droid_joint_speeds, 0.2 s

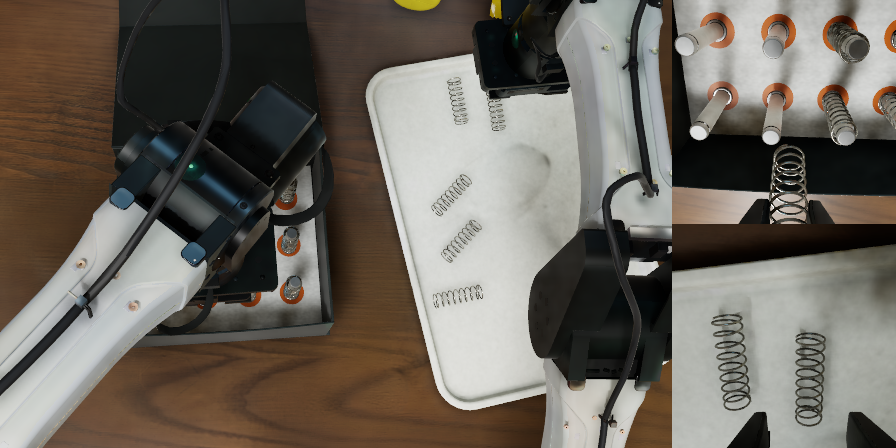R joints -1 147 140 -78 -1 -8, 515 -259 66, 8 0 -100, 12 -99 1, 29. L joints -38 110 98 -78 0 -42, 294 29 146, 1 0 -100, 9 -100 0, 14. Camera 158 1 872, 24 -10 -96, 0 -99 11

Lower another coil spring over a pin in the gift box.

[0.00, 0.02, 0.00, 0.02, 0.01, 0.01, 0.67, 0.00, 0.00, 0.00, 0.00, 0.00, 0.00, 1.00]
